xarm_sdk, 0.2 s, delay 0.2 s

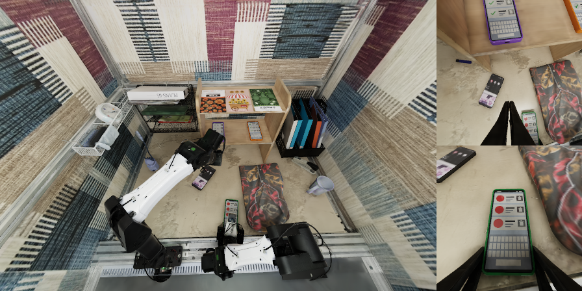R 102 -19 21, 74 -13 -66, -16 -99 2, 70. L 356 46 240, 53 -20 -82, -23 -97 8, 0. Camera -24 37 799, 63 -2 -78, -5 -100 -1
right.set_servo_cartesian([102.1, -19.3, 20.9, 178.5, -48.4, -8.0])
right.set_gripper_position(661)
left.set_servo_cartesian([355.5, 45.7, 239.9, 174.3, -34.2, -10.3])
left.set_gripper_position(0)

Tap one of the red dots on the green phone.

right.set_servo_cartesian([114.6, -19.6, 105.1, 179.6, -49.7, 5.9])
right.set_gripper_position(522)
left.set_servo_cartesian([320.7, 56.9, 262.5, 167.0, -33.2, -14.9])
